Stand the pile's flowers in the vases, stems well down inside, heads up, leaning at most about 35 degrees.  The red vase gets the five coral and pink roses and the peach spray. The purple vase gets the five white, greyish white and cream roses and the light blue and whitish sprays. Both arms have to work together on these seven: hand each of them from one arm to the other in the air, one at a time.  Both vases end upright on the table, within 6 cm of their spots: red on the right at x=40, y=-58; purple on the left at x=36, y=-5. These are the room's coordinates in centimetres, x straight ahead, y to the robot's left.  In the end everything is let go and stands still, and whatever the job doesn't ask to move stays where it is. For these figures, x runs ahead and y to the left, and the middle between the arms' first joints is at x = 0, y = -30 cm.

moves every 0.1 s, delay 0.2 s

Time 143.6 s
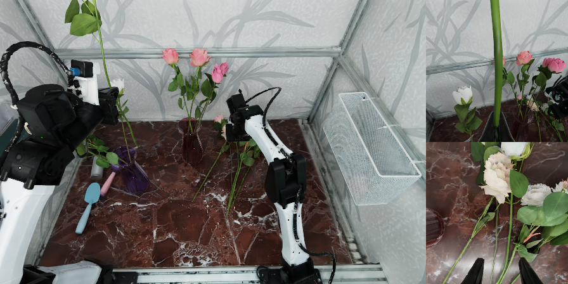C551 R523688404495592539600503507039 L437592366525512596597503475003

R513515494493503496500
R512512494494503497500
R511511495495503497500
R510511496496503497500
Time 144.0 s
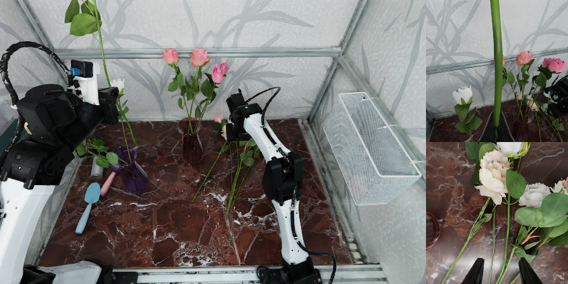C551 R524689404497593536600501506039 L437592366525512596597503475003

R510511497496503497500
R508510497496502498500
R506509497497501498500
R503504498
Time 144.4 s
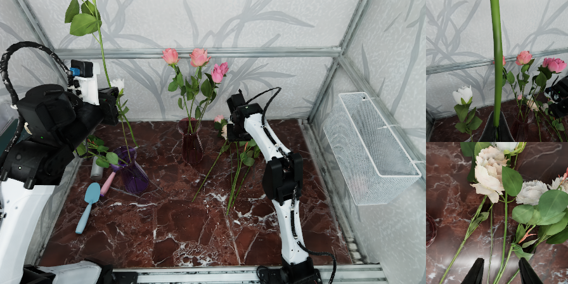C551 R526690404498594534600500505039 L437592366525512596597503475003

hold
hold
hold
R499506500500500501480 L497500500500497500498
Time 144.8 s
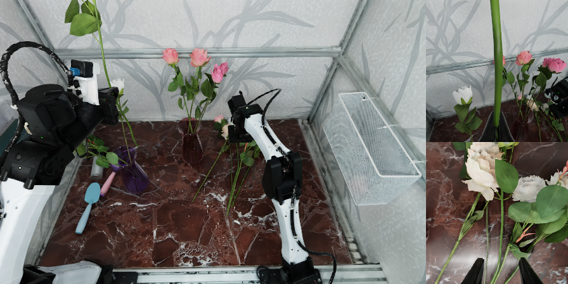C551 R527692404500595532600499503039 L437592366525512596597503475003

R500512501500500501480 L494501501500494500498
R500523503500501501489 L488502502500489500498
R500528507 L483503503499486500498
R500533510504501501500 L478505503499481499498
